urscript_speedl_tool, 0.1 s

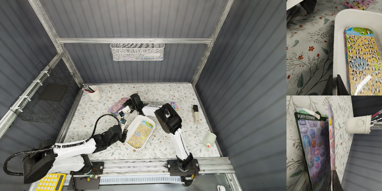R -163 803 556, -77 49 42, -36 -86 36, 4. L -123 810 339, 45 65 62, 85 -10 -51, 6. Camera 876, 0 77 64, 100 0 0

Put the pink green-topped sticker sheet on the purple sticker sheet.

speedl(in_tool([0.008, -0.010, -0.050, 0.00, 0.00, 0.00]), a=5) # right
rq_move(193) # right
speedl(in_tool([0.000, 0.000, 0.000, 0.00, 0.00, 0.00]), a=5) # left
rq_move(255) # left
